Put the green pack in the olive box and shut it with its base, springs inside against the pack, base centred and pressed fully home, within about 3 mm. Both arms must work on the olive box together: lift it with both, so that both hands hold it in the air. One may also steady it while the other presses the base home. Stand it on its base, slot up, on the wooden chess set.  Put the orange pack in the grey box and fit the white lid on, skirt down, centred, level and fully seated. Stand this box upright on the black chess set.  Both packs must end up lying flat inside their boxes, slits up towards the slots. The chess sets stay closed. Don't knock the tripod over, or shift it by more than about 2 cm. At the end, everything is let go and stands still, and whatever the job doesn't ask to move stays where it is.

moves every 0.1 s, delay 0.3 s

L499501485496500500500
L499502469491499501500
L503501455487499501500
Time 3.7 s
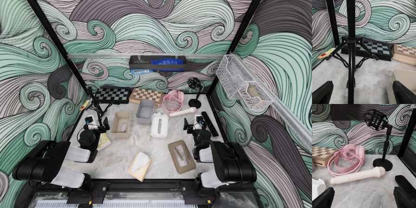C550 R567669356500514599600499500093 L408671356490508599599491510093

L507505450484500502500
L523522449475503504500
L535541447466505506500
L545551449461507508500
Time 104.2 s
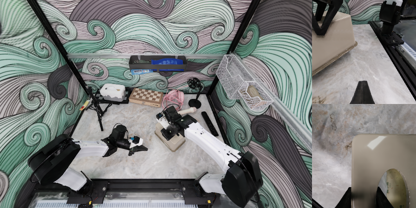C550 R513670337475594524569500573034 L494680309594527480480497402000

R457505541498466501490 L496497495
R457505541497467501490 L498497497
R465518532497473501490 L499498498
R473531523497480501490
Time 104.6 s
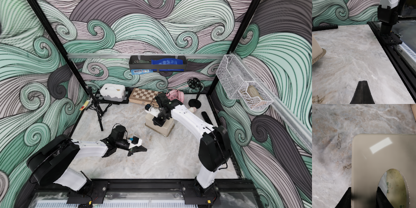C550 R501669353469593519547498588034 L493680308594526479479497402000

R487544504495488500490
R493548496494493500490
R496541493495496501490
R497536493495498502490
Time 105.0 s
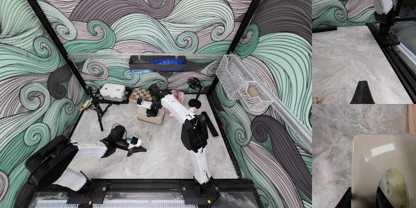C550 R491674365466593514527496596034 L492679307594526478478497403000

R496527495496498502490
R495519496496498502490
R495515496496499503522
R496515495496499502522
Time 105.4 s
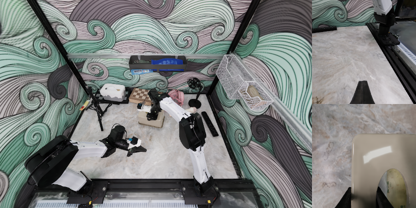C550 R492682364467594511525498597034 L492679307594526478478497403000

R496515495496499502520
R498516492494499501500
R500517490494499500500
R501516491494500499500
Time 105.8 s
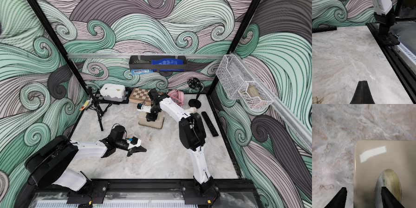C550 R491682365465593513524496597055 L492679307594526478478497403000

R502513494495500499500
R501507497
R501502498
R501499499
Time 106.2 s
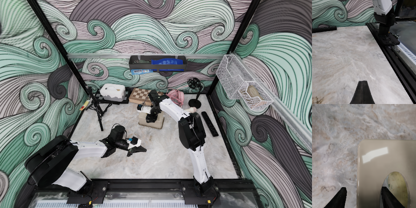C550 R491685363464593509524500597055 L492679307594526478478497403000

R501498499
R501498499
R501498500
R500498500
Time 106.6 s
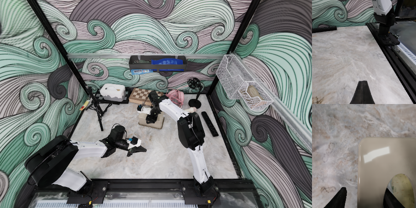C550 R491686363464593507524501597055 L492679307594526478478497403000

R500498500
R500498500
R500498500
R500498501
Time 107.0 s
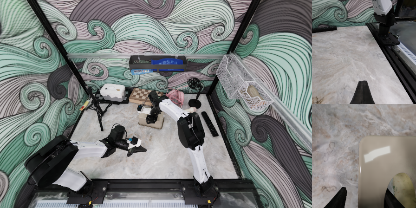C550 R491686363464593507524502597055 L492679307594526478478497403000

R500498501
R500498501
R500498501
R500498501
R500498501
R502484497499500499500 L490499520501492499500
R503470494498500498500 L480498539501484498500
R501454498500501500500 L469497559502475498500
R498447502502501501500 L464496567502471497500
R503453506507508507500 L462497570502470497500
R507461509512515512500 L461498572501469497500
R522474505517525519500 L462498573502469496500
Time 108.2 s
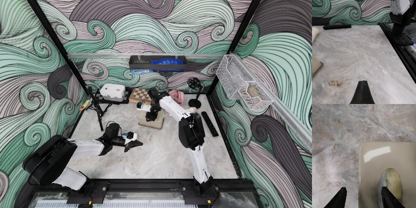C550 R490672365463592510524499597055 L481678325597525504504498400000

R528468510525532527500 L463495577503468496500
R532462515531537531500 L471496581505469495500
R531456523536540533500 L479498584506469495500
R531456525537540534460 L492505578506472496500
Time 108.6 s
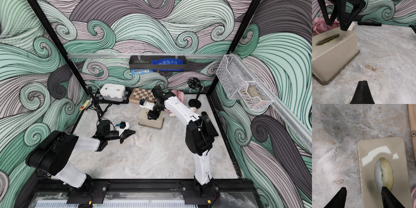C550 R500671359457587525546498589055 L467682346591524535537496407000

R534458522537541534460 L499509572505475496500
R535461520535539532462 L504506556505481497500
R535461517535537531483 L508503540505487497500
R527478516531529526500 L506497523505493498500
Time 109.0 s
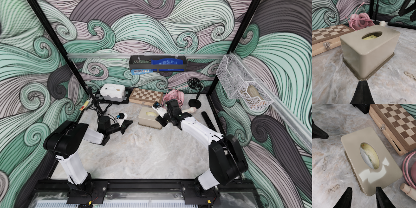C550 R511669358454568557573493568016 L463687366580523556558496419000

R520495513527522521500 L504494514504496498500
R511515512521514515500 L503493509504498498500
R506530510515509509500 L504494507504499498500
R502525508511506506500 L504494507504499498500
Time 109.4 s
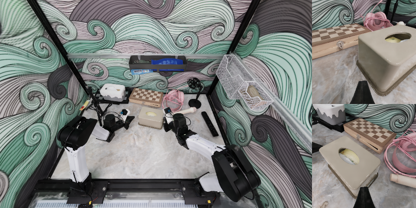C550 R520672358462546581590498543000 L464689374574522563566496425000

R501513506510504505500 L504494506504500498500
R499492507511503505500 L504496504
R499483505511503504500 L504497502
R500482503509502504500 L502499500
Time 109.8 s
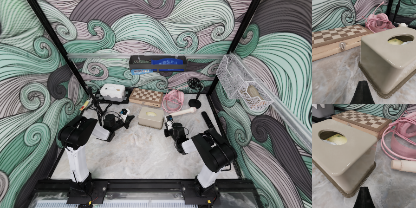C550 R522691359466545583593500538000 L464688375573520565567497425000

R501486502507502503500 L501500500
R501489501506502502500
R501490500505502502500
R501491500505502502500
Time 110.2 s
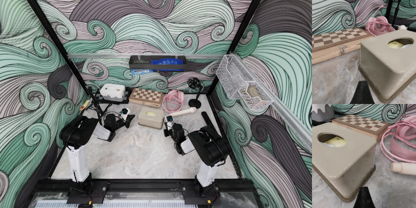C550 R522689360466540585593500537000 L465687376574518565566498425000

R500493501504502501500
R499495501503501501500
R499498501
hold
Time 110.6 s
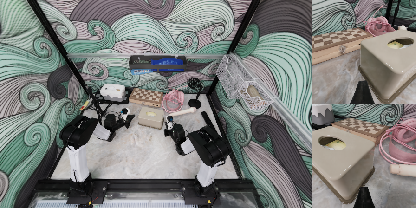C550 R522687360466537587593500536000 L465687376574518565566498425000

R500503500
R500504499
R500503499
R500502499
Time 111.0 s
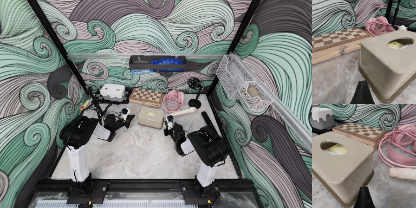C550 R522686360467535588593500535000 L465687376574518565566498425000

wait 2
R497504508 L508502505499499501500
R495506517498500499500 L516504511498498501500
R492506525 L523505514
R491501529500501500500 L525506513
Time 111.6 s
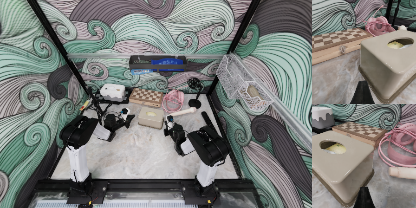C550 R522687361467536587593500535000 L466687377574518565566498425000

R490500522 L521507508498498500500
R489501515 L518506504498498500500
R488501510 L515504499
R483499508 L517502495
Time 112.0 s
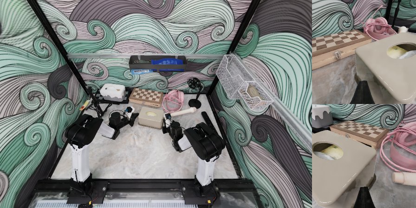C550 R519688367467536587594500535000 L474688380574518565566499425000

R483498505 L517502493
R483497502500496501500 L517501492499504500500
R483497500500494502500 L517501490499506499500
R483497500501494502500 L517501490499507499500
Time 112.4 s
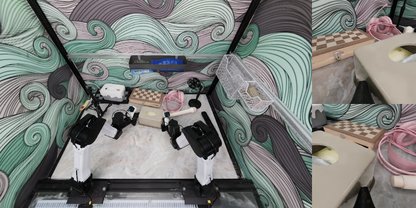C550 R520689370473537589596499529000 L474688382569519570571499430000

R483496500501494502500 L517501489499507499500
R483496500501494502500 L517501489499507499500
R483495500501493502500 L516501489499507499500
R484495499501493502500 L516501489499507499500
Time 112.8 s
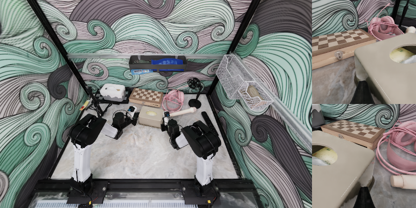C550 R520690370474537589596498528000 L474688382568519570572499430000

R484496498500493501500 L516501489499508500500
R484496498500493501500 L515502489499508500500
R485494497499493501500 L515499489498508500500
R485491496499493501500 L515496488498508500500
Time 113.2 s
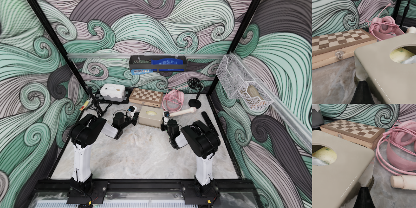C550 R520690371474537589596498528000 L474688382568519571572499431000

R486481495498493501500 L514486488497508500500
R486471494498493501500 L514476487497508501500
R486459494499493501500 L514463487497508500500
R485447497502493503500 L512451489500507499500
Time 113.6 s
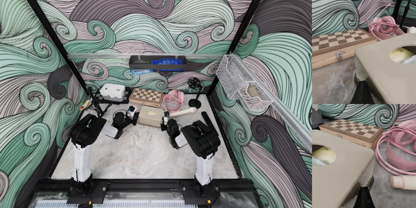C550 R520690371475539589596498528000 L474688383568520571572498431000

R483436501505493504500 L511441493503507498500
R482430504508492506500 L510436495504507497500
R480434512509492506500 L510441504505506497500
R479438520509491507500 L510448510505506497500
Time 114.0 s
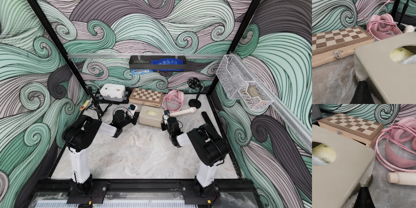C550 R521684369477546586596497528000 L475683381568526568572496430000

R479448532509490507500 L509461520505506497500
R478455539510489507500 L508471526504506497500
R478465530509488506500 L508481518503507498500
R477475530507487505500 L508494520501507499500
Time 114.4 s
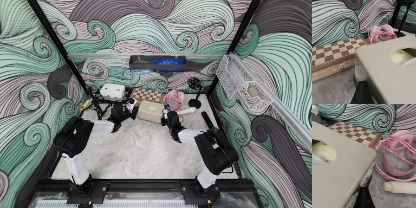C550 R521674375478546586596497526000 L475670386567524570573497431000

R478478532506487504500 L508498521499508499500
R478476528507488504500 L508495517501508499500
R478472532509488505500 L508491520502508499500
R479472533509488504500 L508490523502508499500
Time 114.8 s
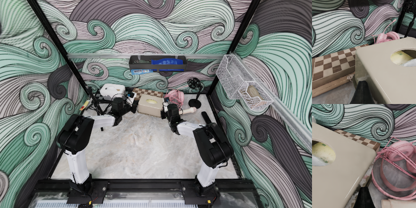C550 R520672386476545586596498527000 L474668397566522572574497433000

R480471529509489504500 L509490518502508499500
R479472531508488504500 L508491520502508499500
R479474533507488504500 L508492522501507499500
R480474528508489504500 L509492518502508499500
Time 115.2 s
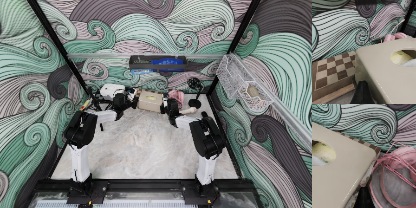C550 R519672398474544586596499529000 L473668408565522573575497434000

R480475530507489504500 L508493520501507499500
R480477531506489503500 L508495522500507499500
R480475527507489503500 L508493518501507499500
R480475529507489503500 L508493520501507499500
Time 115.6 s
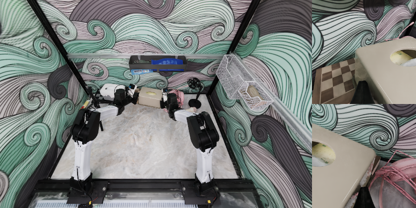C550 R519672406473544586595500530000 L473668416564522573576496435000

R480477530507489503500 L508494522501507500500
R480476526507489503500 L508493518501507500500
R480479525507489503500 L508495518502507500500
R480482524507489502500 L508498517502507500500
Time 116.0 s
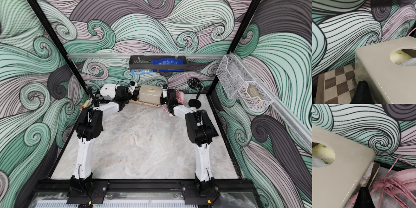C550 R518671418472544585595500532000 L472667426563522574577496436000

R480488522508490503500 L508504516504507499500
R480497514508490503500 L509512508504507499500
R481502503507491502500 L508516499502507500500
R483498501508491502500 L507511497503507500500
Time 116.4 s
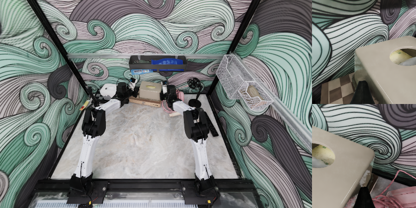C550 R518671428470541586594500533000 L472668435563520575577497436000

R484491500509491503500 L506502497505507499500
R486495498508491502500 L506501496506507499500
R487496497507491502500 L505501496505507499500
R487495496506491502500 L504501495504507500500
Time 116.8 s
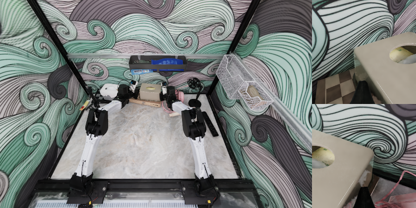C550 R518677429469542585594500534000 L472676436563523574577495436000

R493495494505492502500 L497501496503506500500
R499495493504492501500 L492501497502506500500
R501495493504493501500 L490501497502505500500
R504496493503494500500 L487502499502504501500
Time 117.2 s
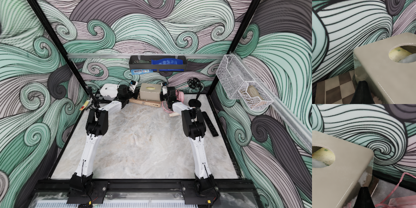C550 R518677429468539586594500535000 L472676436565520573575496434000

R507495493502495500500 L484502501502502501500
R509495493502496499500 L481502502
R512493494501497499500 L479502503
R514491495 L476502504
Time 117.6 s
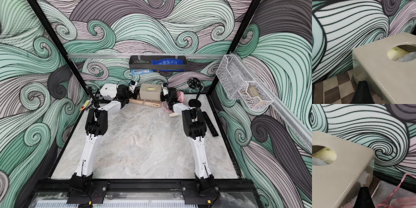C550 R518678428463537585592501539000 L472676435568520570572496431000

R517488496 L473503506502498502500
R518486497 L473503507502497502500
R518484499503502499500 L473503507502496502500
R517481500504503499500 L473503508502495502500
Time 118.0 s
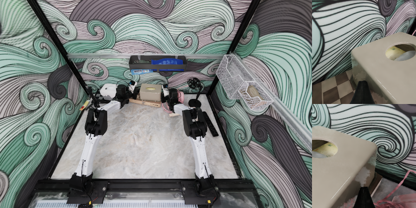C550 R518680427460538583590502543000 L472675434571519568570495428000

R517480501504503499500 L473503509502494502500
R517480501504503499500 L473503509502494502500
R517479501504503499500 L473503509502494502500
R515480502504503499500 L477503507501495501500
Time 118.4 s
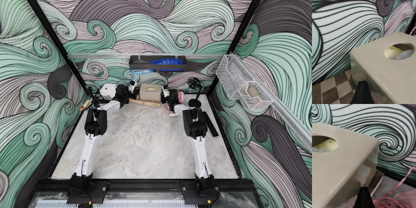C550 R518682426459539582590503544000 L472675434572519567569495427000

R514483503504503499500 L479502508501494501500
R512492504502503499500 L484499507501495501500
R509501502500503499500 L491498505501496501500
R504507501 L498498502
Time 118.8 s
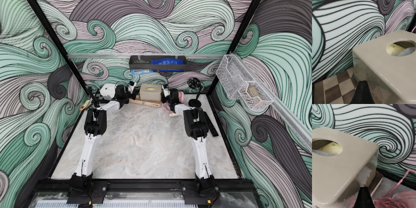C550 R519676425459536584590501544000 L468677435571519568570496428000

R501507500 L500498501
R499505500 L501498500
R499505500 L501498500
R499505500 L501497500
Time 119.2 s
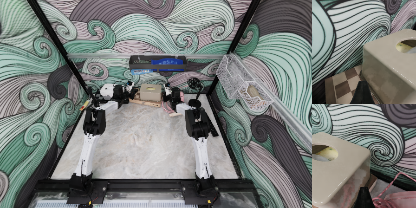C550 R521675426460535584590500543000 L466677436569519570572498430000

R500505500 L501497500
R500504500 L500497500
R500505500 L500497500
R500504500 L500497500
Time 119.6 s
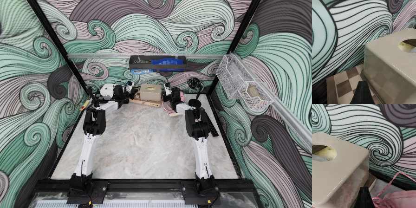C550 R522675426461535585591500542000 L465677436568520571573498431000

R499504500 L500497500
R500504500 L501497500
R500504500 L501497500
R500504500 L501497500
R499503500 L500497500
R500503500 L500497500
R500502500 L500497500
R500502500 L501497500
R499502500 L500497500
R500502500 L501497500
R500502500 L500497500
L500497500
R500502500 L500497500
R500502500 L501497500
R499496487 L499490486501501499500
R499489473501500500500 L497482473503501499500
R499481458 L495476459
R496457454506500501500 L495466455505501499500
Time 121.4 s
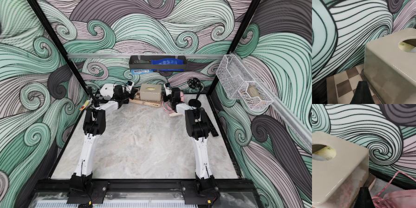C550 R522676426461536585591500542000 L465677436568520571573497431000

R491436458511500503500 L495464456506500498500
R490432461512500503500 L496468457505500499500
R492446469510500503500 L497479466504500499500
R495462476507500503500 L499489474
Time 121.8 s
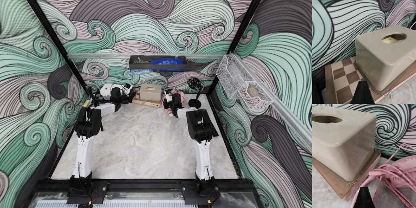C550 R522678409462544582591501542000 L462671419568522570573496431000

R498474487505501502500 L501496486
R498480493504501502500 L502501492
R498478497505501502500 L502501496
R497477497505500502500 L502501496
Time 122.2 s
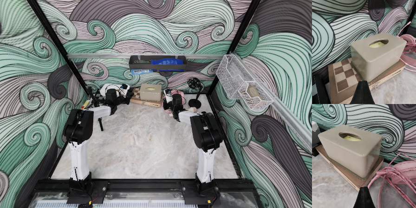C550 R521672402461541583591500542000 L461666412568520571573498431000

R497477497505500502500 L502501496
R497477497505500502500 L502502496
R497478498505500502500 L502501497
R498484499504500502500 L501498499
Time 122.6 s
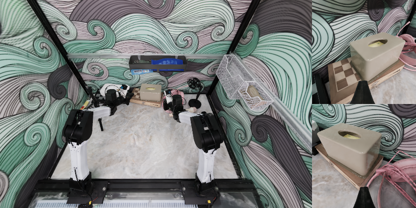C550 R521672402462541583591500542000 L461666412568520571572498431000

R499493500 L500496500
L499497501
R500505500
R500504500
